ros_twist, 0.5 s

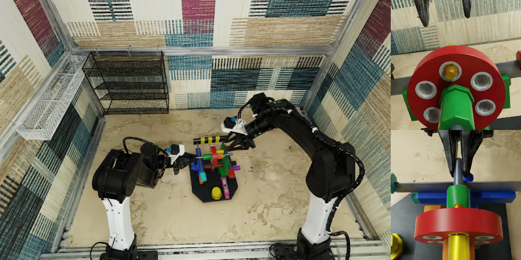R 345 -65 211, -8 76 -65, 100 9 -3, 38. L 333 63 144, 8 -100 0, -98 -8 -17, 10. Camera -147 70 872, 65 -2 -76, -4 -100 -1

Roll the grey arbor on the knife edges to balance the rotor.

right_twist: {linear: {x: -0.001, y: -0.002, z: 0.001}, angular: {x: 0.00, y: 0.00, z: 0.00}}
right_gripper: {position: 0.039}
left_twist: {linear: {x: -0.001, y: 0.000, z: 0.000}, angular: {x: 0.00, y: 0.00, z: 0.00}}
left_gripper: {position: 0.000}
